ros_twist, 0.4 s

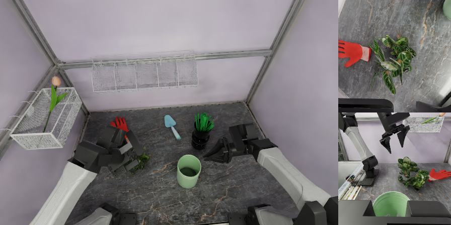R 210 -103 206, -8 99 -14, 100 8 -1, 12. L 183 269 225, 42 -9 -90, -78 -54 -31, 74. Camera -96 43 858, 66 1 -75, 0 -100 -2

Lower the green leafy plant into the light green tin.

right_twist: {linear: {x: 0.000, y: 0.000, z: 0.000}, angular: {x: 0.00, y: 0.00, z: 0.00}}
right_gripper: {position: 0.013}
left_twist: {linear: {x: 0.015, y: 0.000, z: -0.029}, angular: {x: 0.03, y: 0.01, z: 0.00}}
left_gripper: {position: 0.074}
